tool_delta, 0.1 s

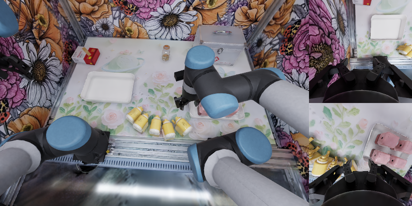R 157 568 290, 11 99 0, 96 -11 25, 56. L -474 399 312, 0 100 0, 100 0 -7, 85. Camera 689, 0 88 47, 100 0 0

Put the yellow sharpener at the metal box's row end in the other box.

R456478501507503469501 L500500500500500500501
